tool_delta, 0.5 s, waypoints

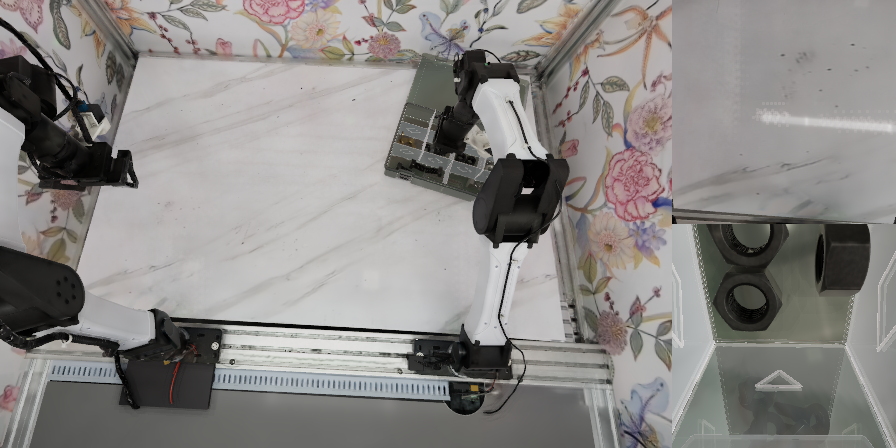R 255 745 436, -9 100 2, -32 -1 -95, 18. L -424 594 272, 0 100 -1, 100 0 5, 95. Camera 792, 0 95 31, 100 0 0

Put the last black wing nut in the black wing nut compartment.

R502496503502501501482 L500500500
